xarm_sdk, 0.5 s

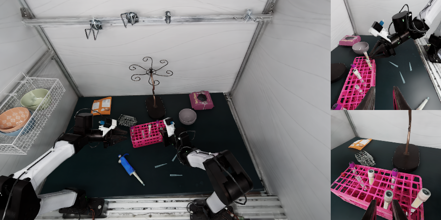R 366 -63 126, 72 61 -33, 60 -79 -14, 25. L 268 116 220, 20 -94 -27, -98 -21 -1, 30. Camera -112 -110 876, 64 5 -77, 6 -100 -1
right.set_servo_cartesian([365.6, -62.7, 126.5, -157.3, -68.9, 15.8])
right.set_gripper_position(234)
left.set_servo_cartesian([267.8, 116.5, 220.5, -177.9, -74.3, -80.1])
left.set_gripper_position(271)

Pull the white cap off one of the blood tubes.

right.set_servo_cartesian([355.4, -84.6, 123.9, -150.2, -63.9, 14.5])
right.set_gripper_position(239)
left.set_servo_cartesian([259.7, 114.3, 219.1, -179.9, -74.6, -80.7])
left.set_gripper_position(260)
